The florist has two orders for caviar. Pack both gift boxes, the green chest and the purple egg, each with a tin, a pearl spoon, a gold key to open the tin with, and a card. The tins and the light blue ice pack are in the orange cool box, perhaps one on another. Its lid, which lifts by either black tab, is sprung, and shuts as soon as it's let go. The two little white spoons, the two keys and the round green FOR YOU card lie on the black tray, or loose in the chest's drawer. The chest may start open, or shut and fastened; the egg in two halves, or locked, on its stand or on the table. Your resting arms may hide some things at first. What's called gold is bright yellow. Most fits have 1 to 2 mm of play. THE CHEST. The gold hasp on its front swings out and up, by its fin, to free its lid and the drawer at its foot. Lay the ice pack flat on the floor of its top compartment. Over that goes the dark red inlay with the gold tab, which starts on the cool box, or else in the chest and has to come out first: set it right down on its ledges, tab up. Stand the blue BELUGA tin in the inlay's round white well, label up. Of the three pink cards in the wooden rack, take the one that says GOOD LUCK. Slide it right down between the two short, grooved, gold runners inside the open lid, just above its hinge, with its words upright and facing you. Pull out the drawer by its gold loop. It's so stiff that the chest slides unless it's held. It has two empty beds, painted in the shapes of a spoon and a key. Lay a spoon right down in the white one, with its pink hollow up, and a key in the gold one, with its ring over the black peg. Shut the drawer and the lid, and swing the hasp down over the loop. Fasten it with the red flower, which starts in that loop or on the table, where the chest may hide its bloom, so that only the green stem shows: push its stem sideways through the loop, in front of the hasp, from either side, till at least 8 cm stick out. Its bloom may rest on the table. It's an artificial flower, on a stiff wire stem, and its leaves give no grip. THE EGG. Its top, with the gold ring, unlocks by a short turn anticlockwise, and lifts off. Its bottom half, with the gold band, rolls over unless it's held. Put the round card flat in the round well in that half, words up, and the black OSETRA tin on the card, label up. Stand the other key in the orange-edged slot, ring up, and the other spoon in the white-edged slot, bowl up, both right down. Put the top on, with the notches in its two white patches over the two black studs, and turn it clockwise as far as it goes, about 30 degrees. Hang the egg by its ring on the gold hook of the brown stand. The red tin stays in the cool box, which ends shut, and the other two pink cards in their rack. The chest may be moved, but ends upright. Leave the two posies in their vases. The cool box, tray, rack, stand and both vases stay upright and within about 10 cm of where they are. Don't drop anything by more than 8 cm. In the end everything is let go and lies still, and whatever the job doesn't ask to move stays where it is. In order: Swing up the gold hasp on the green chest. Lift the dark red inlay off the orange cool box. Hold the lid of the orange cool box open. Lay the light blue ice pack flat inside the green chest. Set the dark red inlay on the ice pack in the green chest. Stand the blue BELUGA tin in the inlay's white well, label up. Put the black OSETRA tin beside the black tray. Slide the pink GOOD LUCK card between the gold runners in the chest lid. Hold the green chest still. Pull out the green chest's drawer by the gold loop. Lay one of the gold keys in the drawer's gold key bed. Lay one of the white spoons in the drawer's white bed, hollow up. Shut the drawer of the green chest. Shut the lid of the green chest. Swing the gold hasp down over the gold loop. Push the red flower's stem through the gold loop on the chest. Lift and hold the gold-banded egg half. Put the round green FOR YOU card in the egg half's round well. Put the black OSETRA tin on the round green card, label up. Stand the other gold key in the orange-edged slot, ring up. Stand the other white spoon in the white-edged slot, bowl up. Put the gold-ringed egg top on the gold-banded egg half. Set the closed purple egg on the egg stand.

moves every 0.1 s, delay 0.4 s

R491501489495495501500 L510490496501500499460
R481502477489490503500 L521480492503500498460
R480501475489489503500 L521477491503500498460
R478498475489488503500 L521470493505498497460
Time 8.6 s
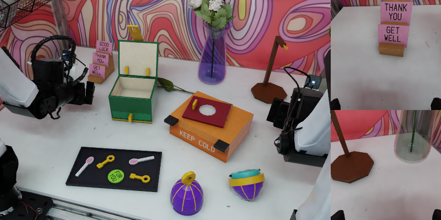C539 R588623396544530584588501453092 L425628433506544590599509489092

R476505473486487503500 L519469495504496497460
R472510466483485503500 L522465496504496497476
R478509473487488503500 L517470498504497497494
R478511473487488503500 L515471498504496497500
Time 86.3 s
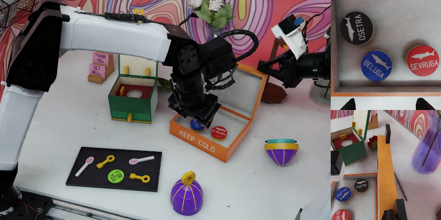C539 R556593402432541561566500575000 L514624386517595526580502439060

L499496500
L499497500
L498497500
L499497500
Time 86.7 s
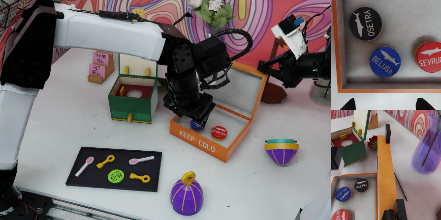C539 R556593402432541561566500575000 L512624387517595526580503440060

L499498500
hold
hold
hold
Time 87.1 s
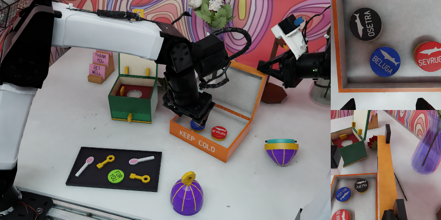C539 R556593402432541561566500575000 L512623387518595525579501439060

hold
hold
L506507509
L512512516
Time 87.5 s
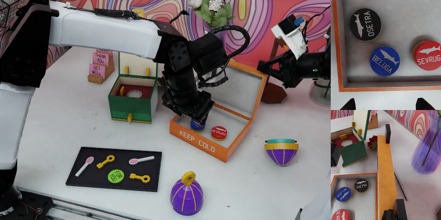C539 R556593402432541561566500575000 L512623387519595525579500438060

L515514519
L515521516
L511527509
L508526505
L507525504
L506524504
L504524503
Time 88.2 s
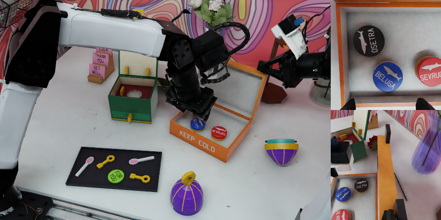C539 R556593402432541561566500575000 L515625392520595526579500439060

L502526503499500503500
L502527503499500504500
L501526502499500504500
L500526502499500504500
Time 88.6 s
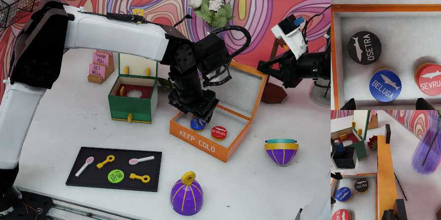C539 R556593402432541561566500575000 L517627393522594526579499439060

L500525502499499504500
L499523501499499504500
L499521501498499504500
L499520501498499504500
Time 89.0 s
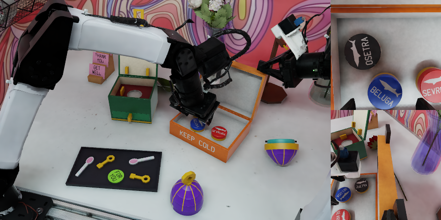C539 R556593402432541561566500575000 L517629393522594526579499439060

L498520501498499504500
L499520500498500504500
L499516500499500503500
L500508500
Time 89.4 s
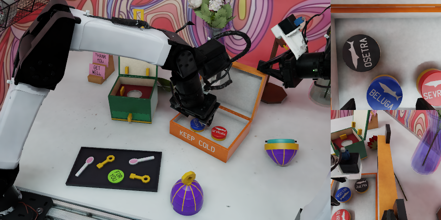C539 R556593402432541561566500575000 L517630394521594526579499439060

hold
hold
hold
hold
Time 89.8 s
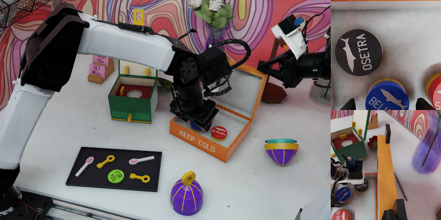C539 R556593402432541561566500575000 L517635393518595525579501439060

L499500500500500501460
L499500500500500501460
L499500500500500501460
L499500500500500501460
